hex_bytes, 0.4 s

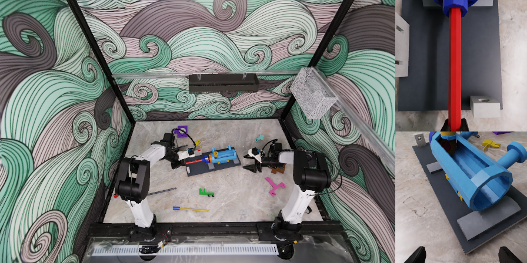R 264 852 464, -89 41 22, 26 5 97, 69. L -97 845 454, 50 86 10, 21 -2 -98, 10. Camera 905, -2 77 64, 100 2 0

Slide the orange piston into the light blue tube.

80080080080080080042A81C7FF80E800800800FFF
